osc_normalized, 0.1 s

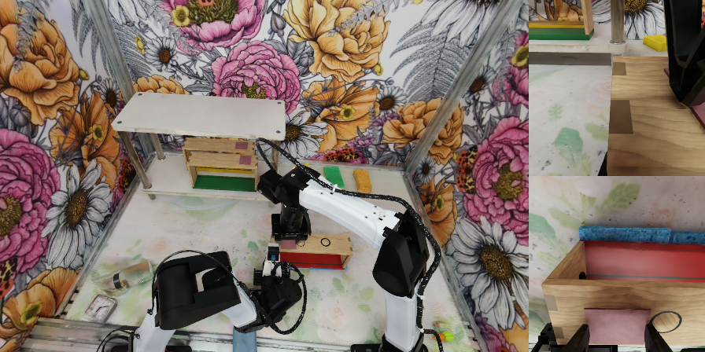R 267 -48 130, -1 -4 -100, 0 -100 4, 43. L 264 -3 52, 98 -4 -19, -4 -100 0, 7. Camera -113 50 790, 69 -3 -72, -1 -100 4

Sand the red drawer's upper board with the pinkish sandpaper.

[-0.004, -0.065, 0.002, 0.003, 0.002, 0.003, 0.31, -0.001, -0.003, 0.001, 0.000, -0.004, -0.001, 1.00]
